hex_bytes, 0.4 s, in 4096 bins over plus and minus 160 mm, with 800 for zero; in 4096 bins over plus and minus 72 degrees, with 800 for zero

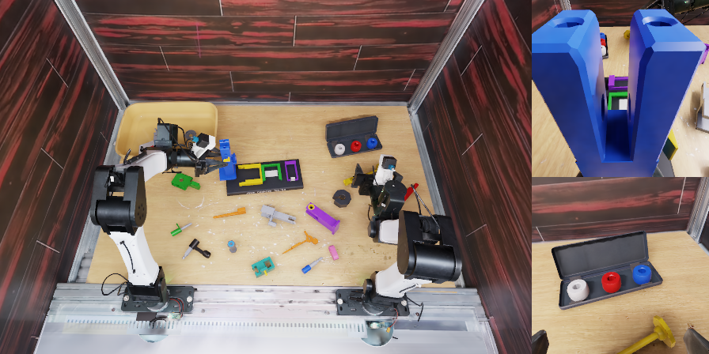R 331 870 517, 4 23 97, 100 8 -6, 95. L -142 850 542, 95 27 13, 12 4 -99, 34. Camera 981, -1 87 49, 100 1 0

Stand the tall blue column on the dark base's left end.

8008008008008008000007FA8057FF7FF7FB7F9FFF
